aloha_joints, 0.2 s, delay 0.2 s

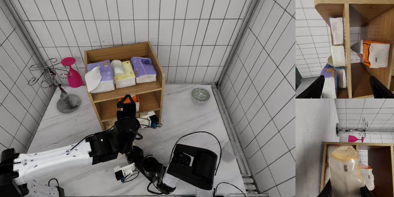R joints 65 106 20 81 20 -88, 217 35 123, 70 71 -8, 7 5 100, 36. L joints -66 86 70 -2 -65 75, 300 5 335, 99 -2 -14, -14 3 -99, 90. Camera -123 -68 882, 64 0 -76, -1 -100 -1
[-1.149, 1.496, 1.214, -0.030, -1.131, 1.313, 0.97, 1.138, 1.843, 0.344, 1.413, 0.354, -1.536, 0.38]

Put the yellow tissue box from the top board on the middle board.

[-1.128, 1.533, 1.254, -0.028, -1.119, 1.318, 0.98, 1.111, 1.890, 0.393, 1.440, 0.328, -1.537, 0.32]
